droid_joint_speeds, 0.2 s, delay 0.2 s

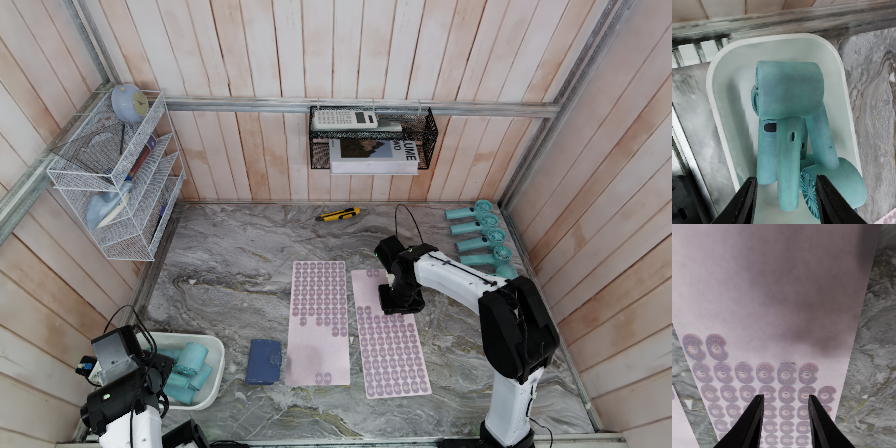R joints 28 112 79 -55 1 23, 324 -139 46, 3 1 -100, 6 -100 -1, 37. L joints 32 37 37 -63 -3 -43, 138 400 133, 37 29 -88, 91 -29 29, 42. Camera -93 48 896, 64 -3 -76, -2 -100 3

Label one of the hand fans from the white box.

[0.00, 0.00, 0.00, 0.00, 0.00, 0.00, 0.61, -0.03, 0.00, 0.00, 0.01, -0.04, -0.01, 0.57]
